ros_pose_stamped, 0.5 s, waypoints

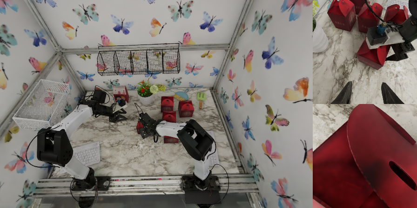R 313 -3 53, 46 25 -85, 55 -84 5, 84. L 340 134 185, 19 -72 -67, -97 -24 -1, 47. Camera -147 -82 893, 63 2 -78, 0 -100 -3
right_pose: {position: {x: 0.3133, y: -0.0030, z: 0.0528}, orientation: {x: -0.920, y: -0.281, z: -0.267, w: 0.056}}
right_gripper: {position: 0.0839}
left_pose: {position: {x: 0.3396, y: 0.1343, z: 0.1847}, orientation: {x: 0.719, y: -0.563, z: 0.324, w: 0.245}}
left_gripper: {position: 0.0470}

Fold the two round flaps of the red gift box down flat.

right_pose: {position: {x: 0.2688, y: -0.0184, z: 0.0842}, orientation: {x: -0.913, y: -0.274, z: -0.294, w: 0.070}}
right_gripper: {position: 0.0837}
left_pose: {position: {x: 0.3517, y: 0.0943, z: 0.1709}, orientation: {x: 0.669, y: -0.672, z: 0.220, w: 0.227}}
left_gripper: {position: 0.0459}
